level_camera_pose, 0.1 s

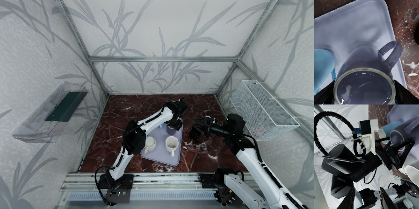R 221 544 312, -84 23 49, -2 89 -45, 37. L 109 691 375, 9 98 15, 83 1 -56, 82. Camera 799, 0 77 64, 100 0 0
R555636328416523549498589455037 L527673344509598515583501444082

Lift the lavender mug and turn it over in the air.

R555636328416523549498589455036 L529665344527594520582489444040
